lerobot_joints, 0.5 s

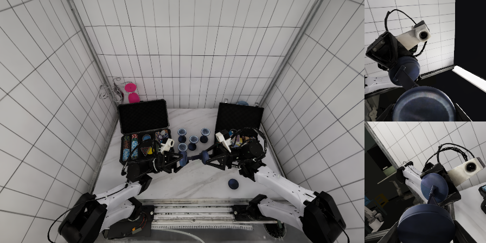R joints 30 63 32 51 -70 49, 150 -38 330, -19 98 10, 84 21 -50, 57. L joints -33 60 16 81 50 -113, 144 59 333, 3 -92 38, -11 38 92, 61. Camera -122 66 892, 64 -1 -77, -1 -100 0
{"right_j1.pos": 29.6, "right_j2.pos": 62.9, "right_j3.pos": 32.3, "right_j4.pos": 51.0, "right_j5.pos": -70.4, "right_j6.pos": 49.3, "right_grip.pos": 62, "left_j1.pos": -32.5, "left_j2.pos": 60.5, "left_j3.pos": 15.5, "left_j4.pos": 80.6, "left_j5.pos": 49.6, "left_j6.pos": -113.4, "left_grip.pos": 66}

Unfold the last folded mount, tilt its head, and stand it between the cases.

{"right_j1.pos": 30.8, "right_j2.pos": 57.3, "right_j3.pos": 25.4, "right_j4.pos": 34.9, "right_j5.pos": -55.4, "right_j6.pos": 25.1, "right_grip.pos": 18, "left_j1.pos": -27.3, "left_j2.pos": 65.2, "left_j3.pos": 17.9, "left_j4.pos": 64.1, "left_j5.pos": 55.2, "left_j6.pos": -89.8, "left_grip.pos": 21}
